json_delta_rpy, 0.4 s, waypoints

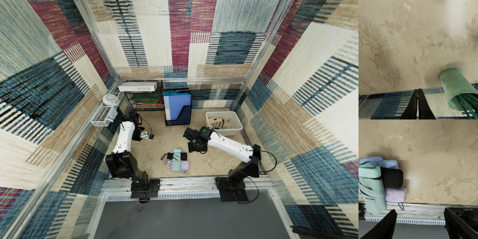R 183 -59 182, 12 1 -99, 6 -100 -1, 72. L 282 344 186, 6 1 -100, -97 23 -6, 0. Camera -112 59 889, 63 -1 -78, -2 -100 -1

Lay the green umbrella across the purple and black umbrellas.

{"right": {"position": {"x": 8.2, "y": -33.3, "z": 10.7}, "rotation": {"roll": 0.0, "pitch": -2.0, "yaw": 5.2}}, "left": {"rotation": {"roll": -0.1, "pitch": 0.1, "yaw": -0.1}}}
